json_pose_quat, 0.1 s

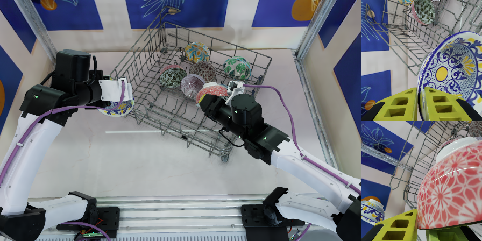R 294 -78 274, 78 56 -29, 11 -58 -80, 6. L 302 198 342, 71 -24 -67, -69 -5 -72, 4. Camera -179 -4 938, 52 0 -86, -2 -100 -1
{"right": {"position": [0.294, -0.078, 0.274], "rotation": [0.431, -0.790, 0.150, -0.409], "gripper": 0.006}, "left": {"position": [0.302, 0.198, 0.342], "rotation": [0.191, -0.627, 0.663, -0.360], "gripper": 0.004}}

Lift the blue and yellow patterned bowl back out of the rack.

{"right": {"position": [0.295, -0.078, 0.299], "rotation": [0.520, -0.741, 0.192, -0.379], "gripper": 0.000}, "left": {"position": [0.291, 0.184, 0.326], "rotation": [0.164, -0.542, 0.705, -0.427], "gripper": 0.000}}
